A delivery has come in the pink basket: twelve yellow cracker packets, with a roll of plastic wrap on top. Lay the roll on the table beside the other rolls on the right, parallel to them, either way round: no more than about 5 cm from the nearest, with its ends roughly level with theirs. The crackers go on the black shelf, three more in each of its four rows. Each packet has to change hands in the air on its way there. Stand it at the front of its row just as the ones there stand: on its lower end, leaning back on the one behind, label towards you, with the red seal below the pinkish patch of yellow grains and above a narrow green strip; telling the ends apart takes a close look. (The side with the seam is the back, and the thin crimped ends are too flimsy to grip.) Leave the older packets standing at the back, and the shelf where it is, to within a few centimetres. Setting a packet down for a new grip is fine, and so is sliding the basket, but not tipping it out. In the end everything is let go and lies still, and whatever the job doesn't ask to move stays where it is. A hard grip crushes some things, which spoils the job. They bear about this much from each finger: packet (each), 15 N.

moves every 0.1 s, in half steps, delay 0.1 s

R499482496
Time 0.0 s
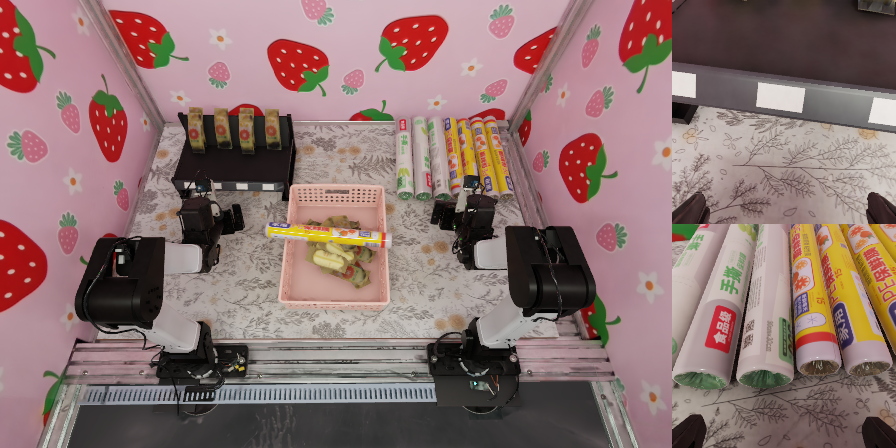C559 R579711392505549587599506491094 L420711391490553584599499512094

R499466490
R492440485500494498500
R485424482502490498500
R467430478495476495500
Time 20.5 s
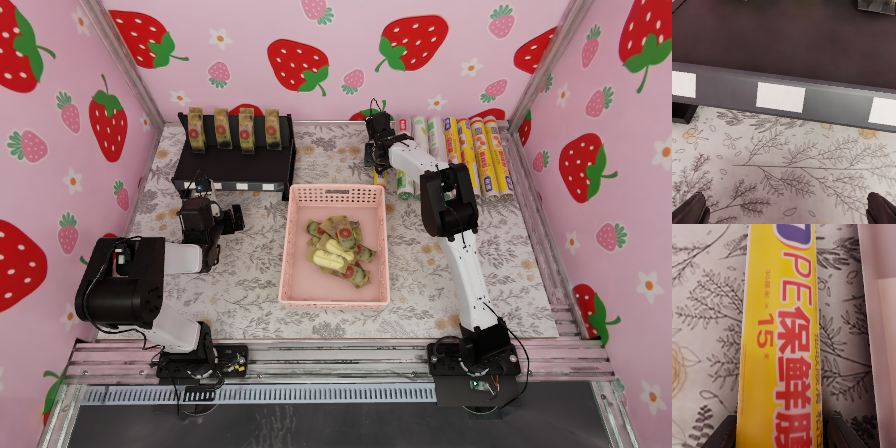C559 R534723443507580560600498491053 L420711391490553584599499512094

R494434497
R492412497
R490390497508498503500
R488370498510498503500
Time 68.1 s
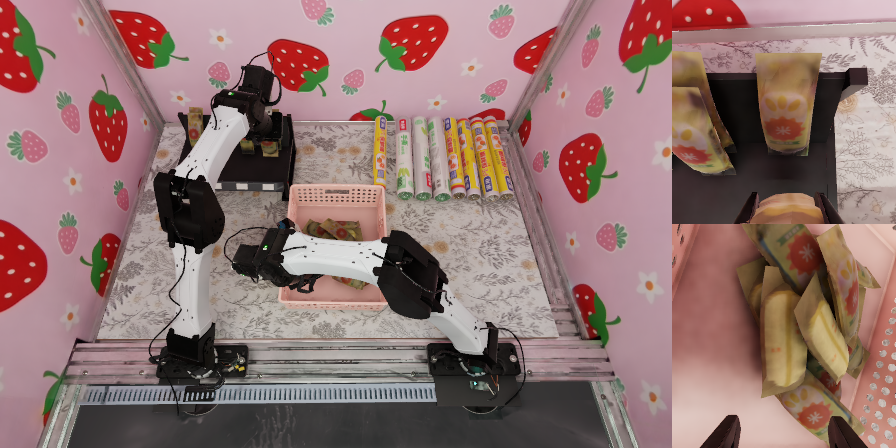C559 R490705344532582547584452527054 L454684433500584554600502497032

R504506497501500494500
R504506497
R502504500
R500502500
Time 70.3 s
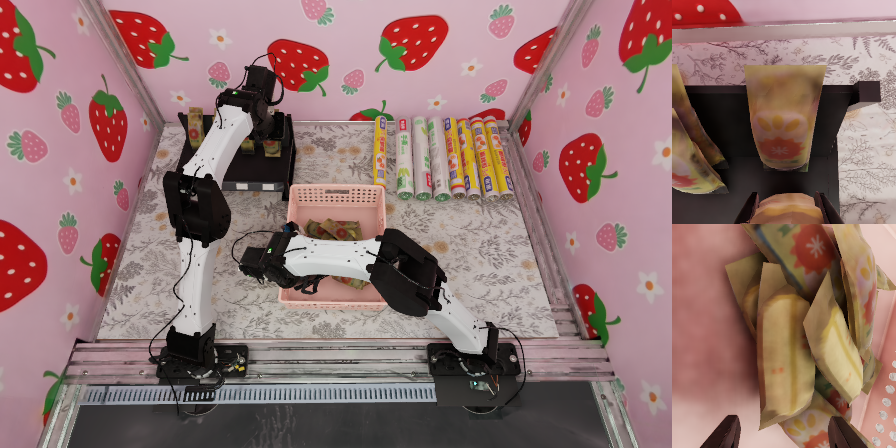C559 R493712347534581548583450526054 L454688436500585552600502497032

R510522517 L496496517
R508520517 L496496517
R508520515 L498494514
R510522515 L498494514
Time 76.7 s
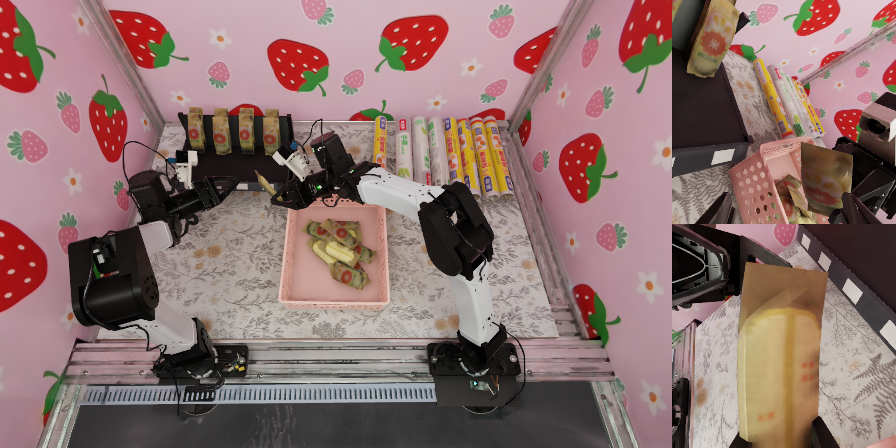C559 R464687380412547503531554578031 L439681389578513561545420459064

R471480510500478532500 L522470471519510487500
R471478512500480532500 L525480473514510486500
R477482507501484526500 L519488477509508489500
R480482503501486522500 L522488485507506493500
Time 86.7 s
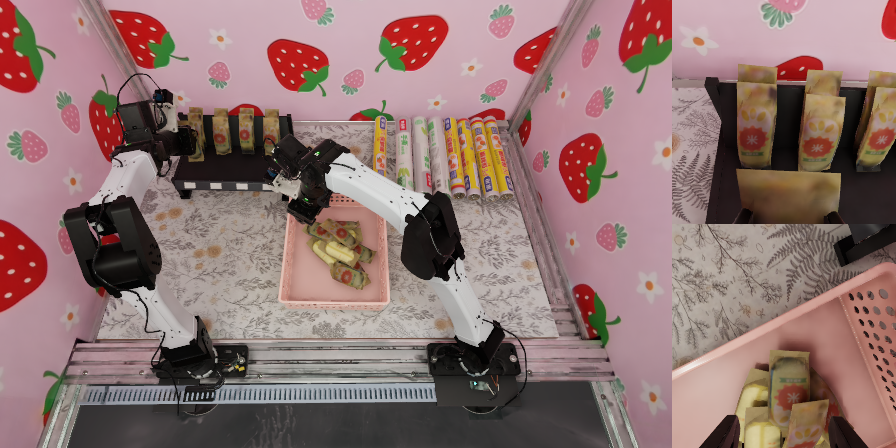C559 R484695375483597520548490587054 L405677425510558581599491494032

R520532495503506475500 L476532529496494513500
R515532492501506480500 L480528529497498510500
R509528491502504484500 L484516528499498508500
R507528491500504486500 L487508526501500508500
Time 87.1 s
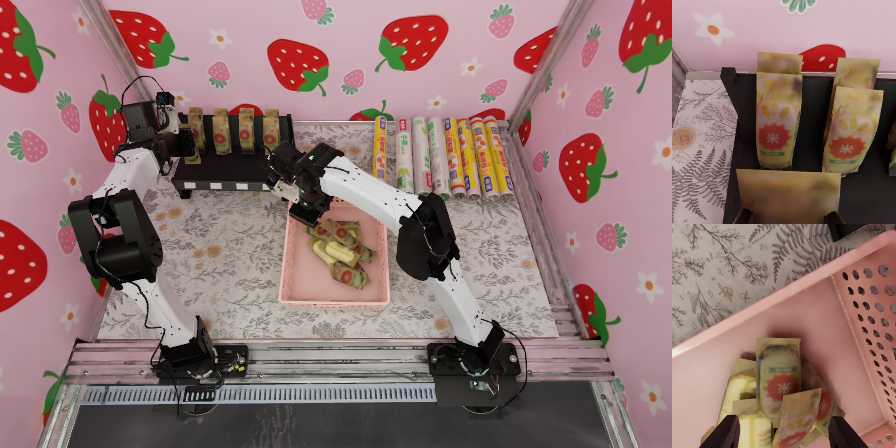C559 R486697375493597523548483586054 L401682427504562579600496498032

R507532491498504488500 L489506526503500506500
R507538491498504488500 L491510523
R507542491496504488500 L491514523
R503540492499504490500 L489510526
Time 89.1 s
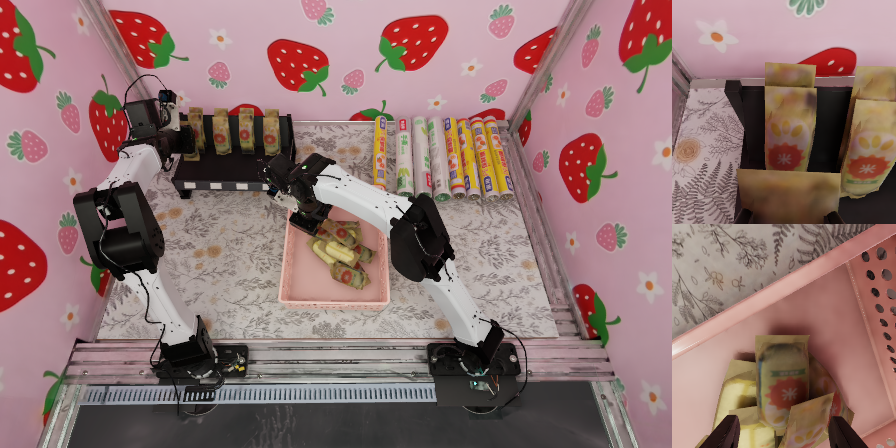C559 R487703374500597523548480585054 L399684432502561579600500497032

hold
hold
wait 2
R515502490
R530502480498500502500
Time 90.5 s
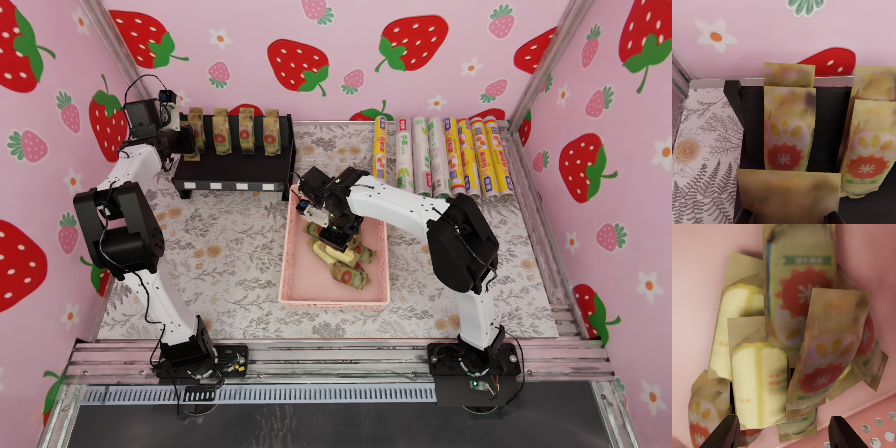C559 R505706362499599515550488586054 L399684432503561579600499497032

R511482480496496519500
R521488475494496517500
R521486479494496517500
R514484482496496517500
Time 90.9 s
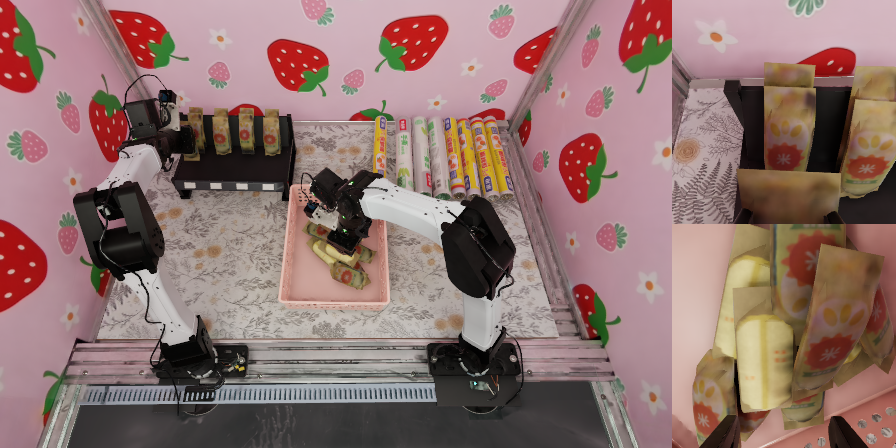C559 R509705359495599512550492586054 L399684432503561579600499497032

R506486487498496514500
R504486487498496512500
R506488485498496512500
R512488484496496513500
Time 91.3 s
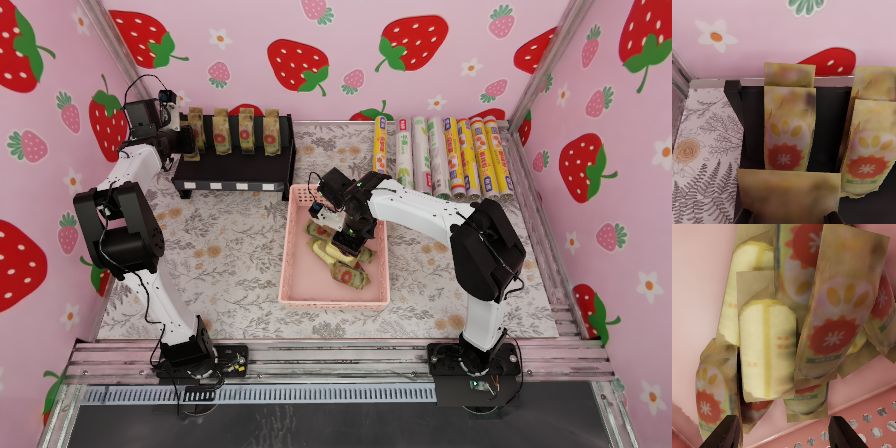C559 R511705358492599510550495586054 L399684432503561579600499497032

R514486482496496513500
R508484487498496512500
R502486488499496510500
R499488490499496510500
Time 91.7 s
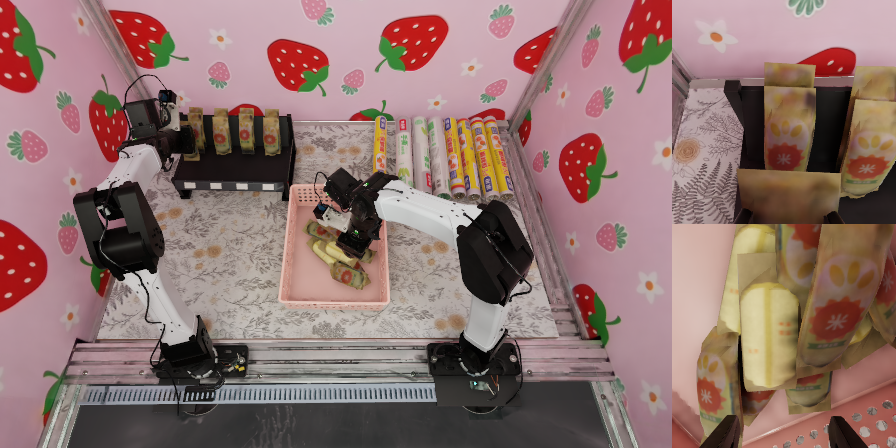C559 R513705356490599509551498586054 L399684432503561579600499497032

R499488492499498508500
R499488492499498508500
R499488492499498508500
R499490494501498508500
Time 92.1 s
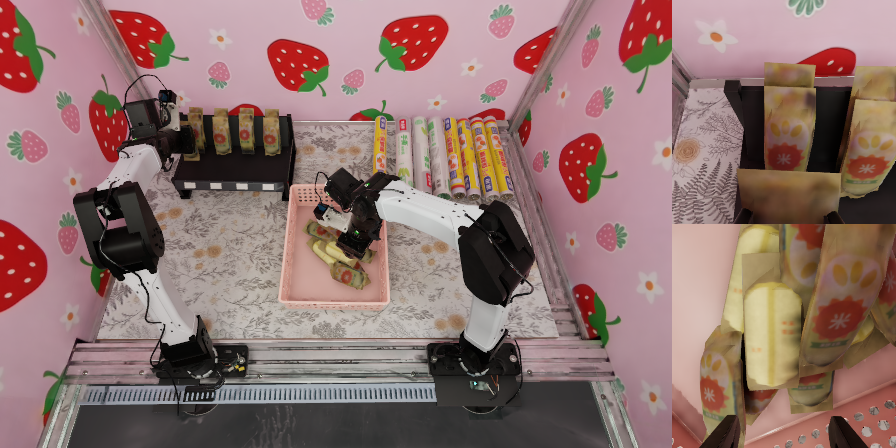C559 R513705356489599508550499586054 L399684432503561579600499497032

R500494498
hold
hold
hold
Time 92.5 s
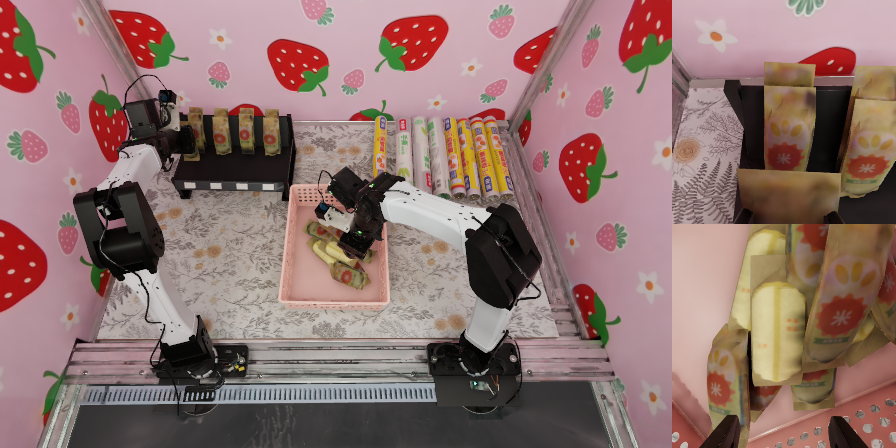C559 R513703355486599509550500587054 L399684432503561579600499497032

hold
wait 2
R498506498498500498495 L501502504
R496512499498500500495 L501504508
R494518499498500500495 L501506510
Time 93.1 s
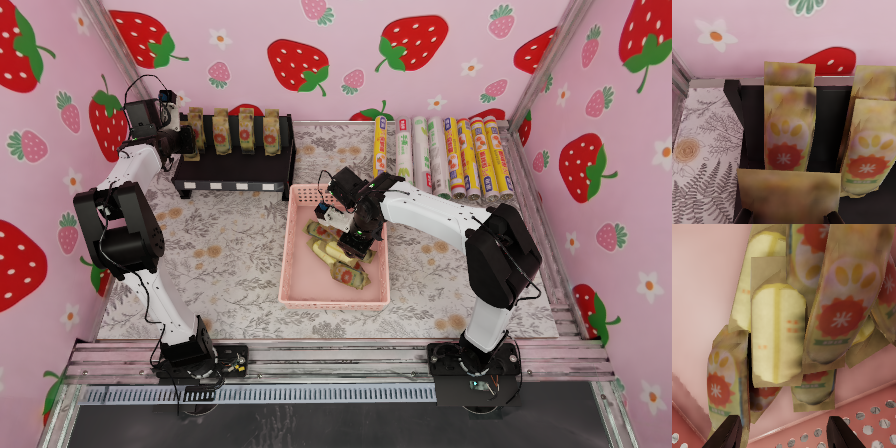C559 R513703355485599509550500587051 L399684432503561579600499497032

R492524499 L504506512
R492526499 L504504512
R490524499 L504500512
R492528499 L504498512
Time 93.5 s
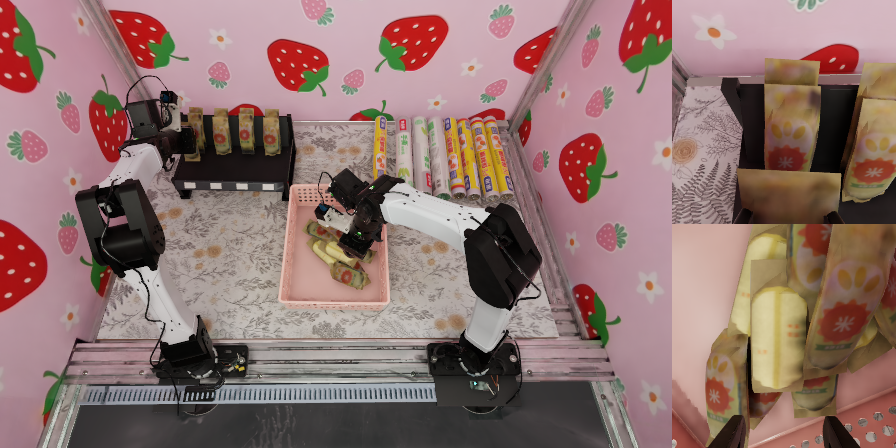C559 R512705356484598509550500587048 L399686433503562578600499497032

R492532499 L504498514
R492536497494500497500 L504500514
R492538497494500497500 L504502514502498502500
R492536497 L506502513
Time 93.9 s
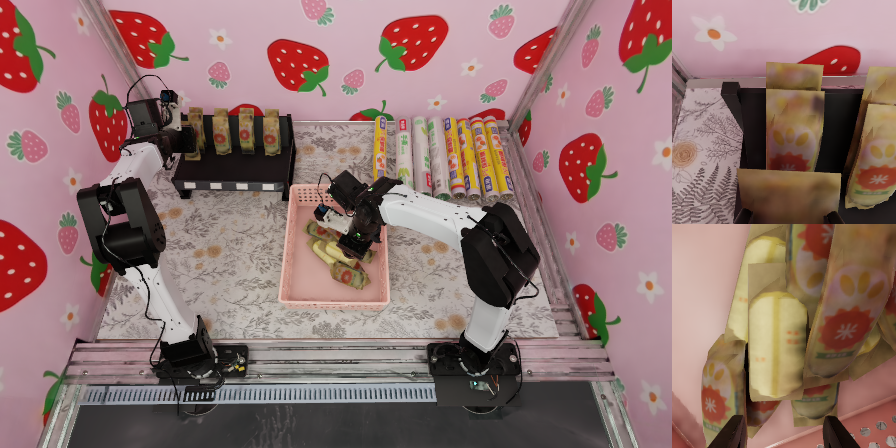C559 R511707356484598509549500587048 L399687435503562578600499497032

R494534497 L506500515
R494534497 L506498517
R492536497 L506500517504498503500
R492538497 L506502515504498503500
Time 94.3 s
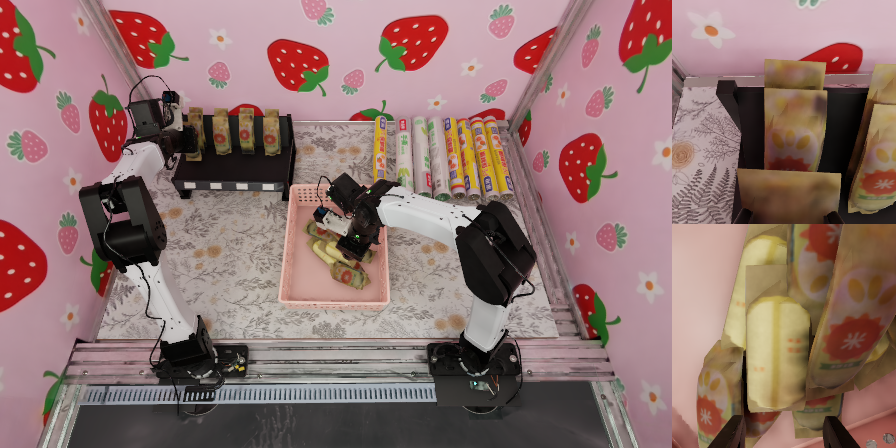C559 R511709356484598509549500587048 L399688436503563578600499497032

R492538497 L506502517506498503500
R494536497 L506500517506498503500
R491536495 L504502516506498501500
R491536495 L504504512
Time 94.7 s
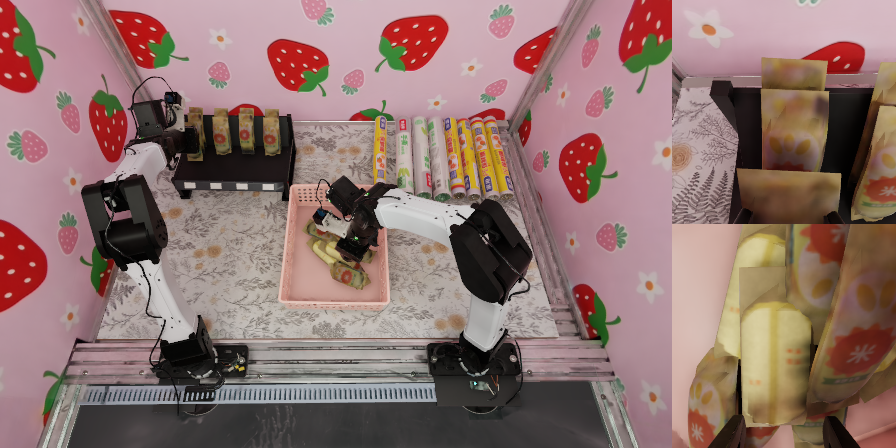C559 R511712357484598509549500587048 L399690437502562578600500497032

R491538495 L505504509
R493536495 L505504507
R493528493496500497495 L505504505
R493522493496500499495 L507508505
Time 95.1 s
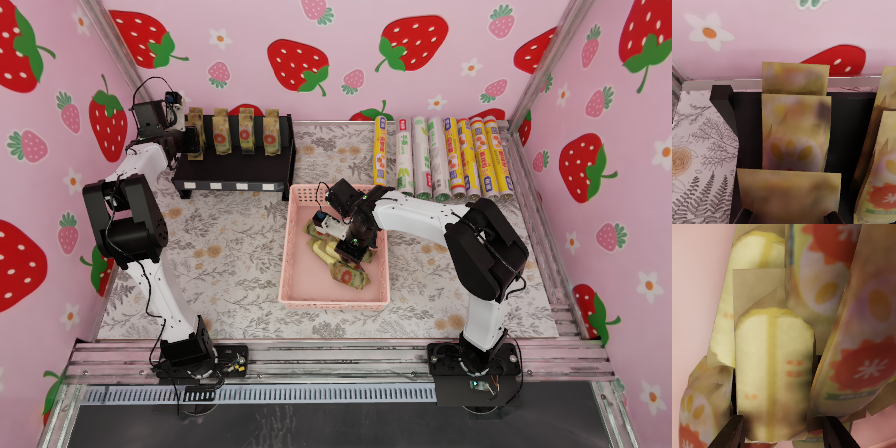C559 R510715357484598509549500587047 L399690438502561579600500497032

R495520493496500499495 L506510503
R495520493496500497495 L506510503
R497518492496500497495 L506510501
R497516494497500496495 L506508501
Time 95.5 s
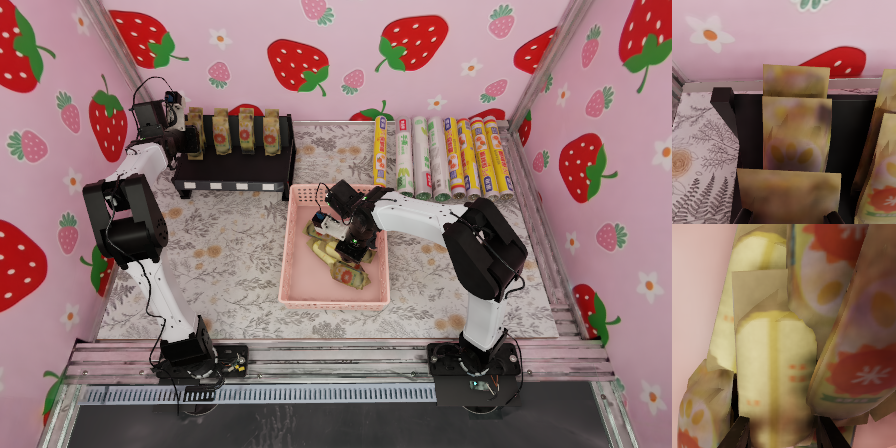C559 R510716357484598508549501587039 L399690438502561579600500497032

R498508498498502498495 L506510499
R498502500500502500495 L504510499
R500500502500502500495 L502506500
hold
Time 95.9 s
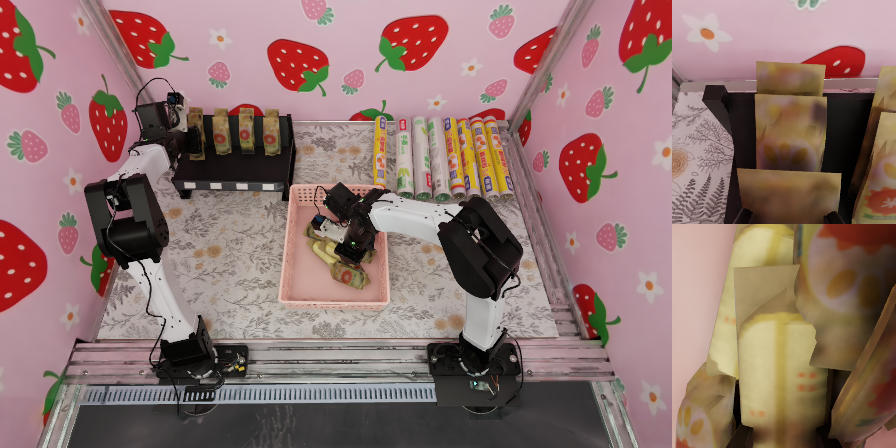C559 R510718356485599507549502587033 L400691438502561580600500498032

hold
hold
hold
L500502498498500500520
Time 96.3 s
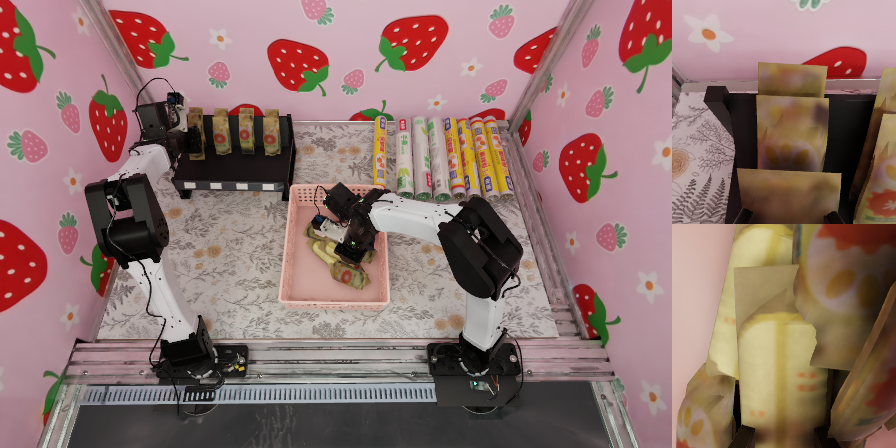C559 R510718356485599507549502587031 L400691438501560580600500498032

L500502498498500500520
L500500498500500500512
hold
hold
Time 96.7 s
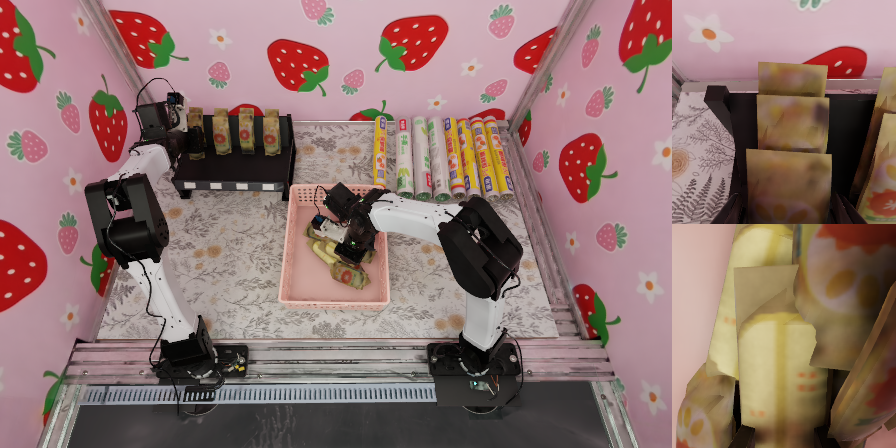C559 R510718356485599507549502587031 L400691438501561580600500498052

hold
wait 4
R496482497 L500486488
R493464495 L499474478
R489436491 L499458464500500500512
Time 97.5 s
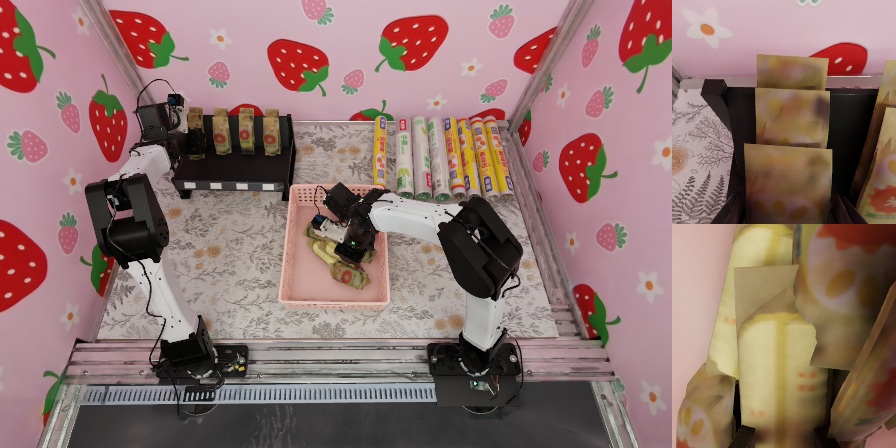C559 R509717356485599507550502587031 L400692437501562579600500498052

R486414486501500504500 L498434454504502501512
R483406476498496516500 L506410439506504499506
R484404468496494531500 L513404428508508497500
R483418464493492539500 L528418422505516491500
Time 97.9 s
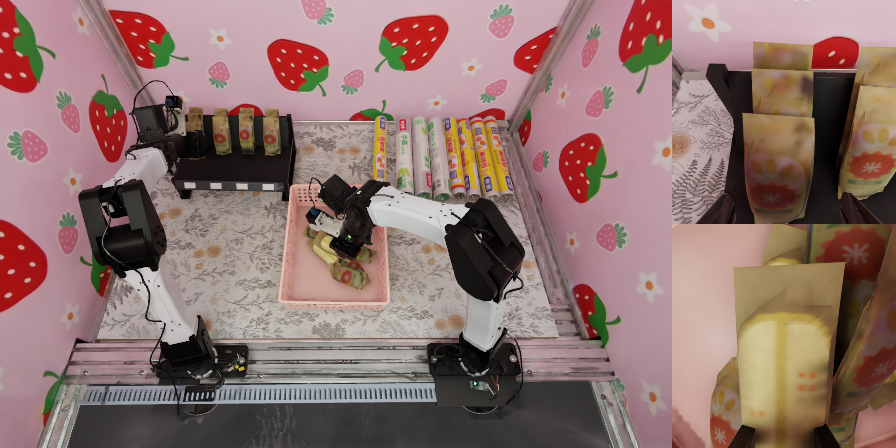C559 R506709355482598506549503587031 L401687431502562579600499498063

R481436466494490543500 L542436420504524487500
R484460470491490540500 L549456429502526486500
R480466474493488541500 L557464428502530484500
R473460477496486545500 L563464429502532482500
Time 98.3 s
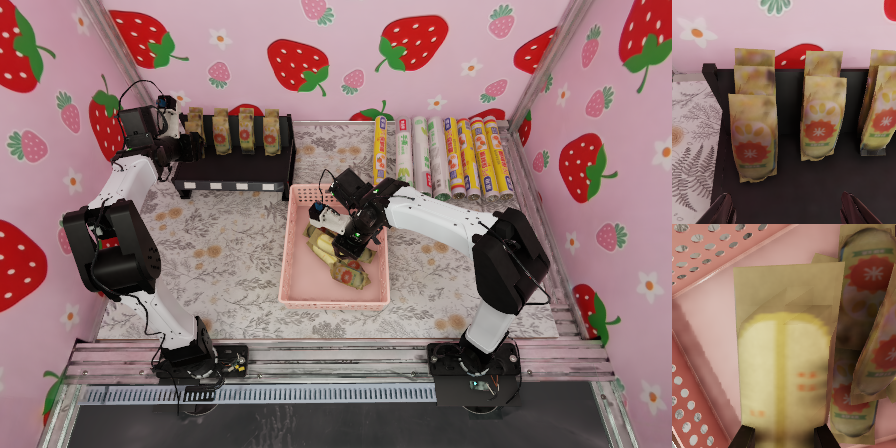C559 R505702351465594502545516588031 L406679421512560579599493490063

R473454479498488545500 L559462432504532483500
R469448482500488548500 L561458431506532483500
R469446482501486550500 L563458429506534481500
R472450484500486546500 L559462432506532483500
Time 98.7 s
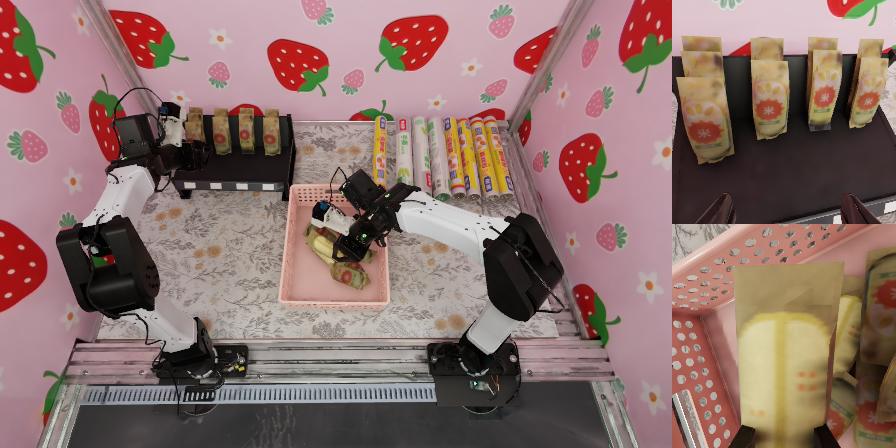C559 R502699348449586497539527588031 L415675411528557577596484477063

R470446484500486548500 L561460429506534481500
R468444484501486550500 L565460427506534481500
R472444484502488546500 L561462431506532481500
R470440486500488548500 L563462427506534481500
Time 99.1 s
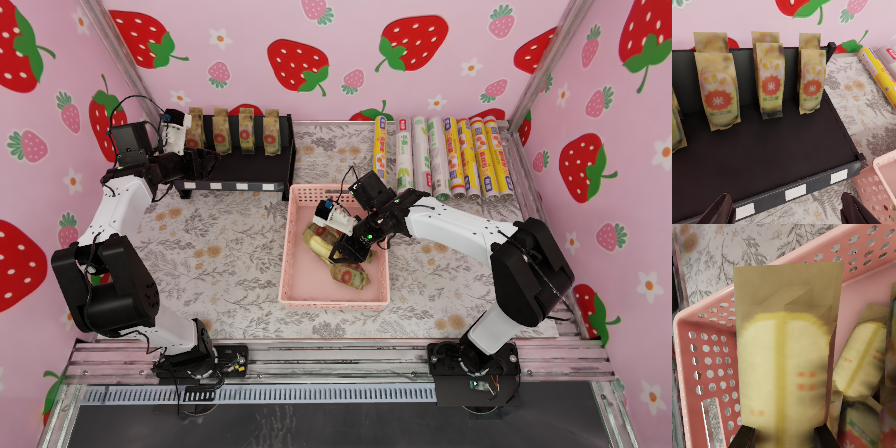C559 R499697346435575492530536588031 L424671402543553573590476464063

R470436486501488550500 L567462425505536479500
R472440488500488548500 L563464427506532481500
R472438488501488550500 L567462425506534481500
R470432490501488552500 L568462420505534479500
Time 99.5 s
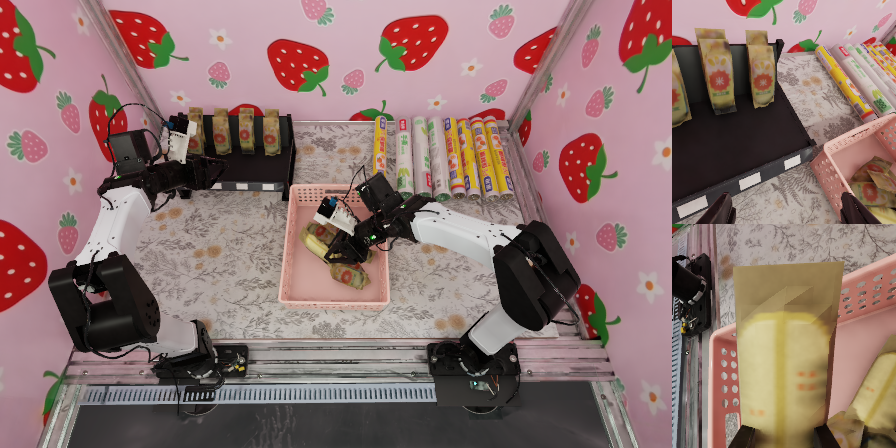C559 R496693344423562487520543588031 L432668393557547568582469453063

R475432491500490548500 L565464427506534481500
R473428494501490550500 L570464422503536479500
R471424496501488552500 L572464420505536479500
R475428495500488548500 L566466423503534479500
